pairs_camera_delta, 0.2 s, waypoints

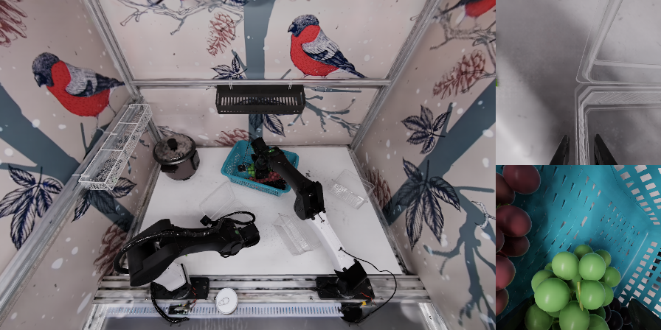R 49 19 1063, -18 23 96, -20 -96 20, 84. L -118 285 839, -36 8 93, 65 -69 32, 19. Camera 880, 0 -64 -77

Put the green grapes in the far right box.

R: position x=+8 y=+1 z=+6 rotation rx=+0.0 ry=+1.5 rz=-0.4 grip=+1 | L: position x=+10 y=-7 z=-40 rotation rx=+0.2 ry=+3.4 rz=+2.9 grip=+1
